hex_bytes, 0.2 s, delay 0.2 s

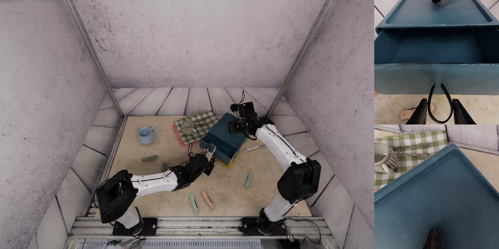R 249 666 569, -16 78 60, 97 1 25, 2. L 119 715 407, 58 41 70, 77 0 -64, 27. Camera 903, 0 75 66, 100 0 0

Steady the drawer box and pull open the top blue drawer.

8017F7801800800800F987BC8147257C381481BDD8
